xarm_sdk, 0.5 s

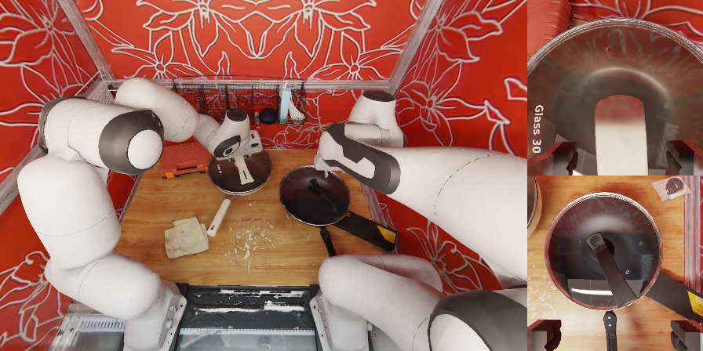R 329 -306 317, -1 1 -100, 0 -100 -1, 78. L 548 61 161, 22 7 -97, 29 -96 0, 65. Camera -121 -51 876, 62 0 -78, 1 -100 0
right.set_servo_cartesian([328.5, -306.1, 317.4, -179.2, 0.7, 0.0])
right.set_gripper_position(850)
left.set_servo_cartesian([547.8, 60.7, 160.6, -179.8, -13.4, 17.0])
left.set_gripper_position(707)

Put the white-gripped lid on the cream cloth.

left.set_servo_cartesian([554.0, 60.8, 141.5, -180.0, -13.4, 17.2])
left.set_gripper_position(729)
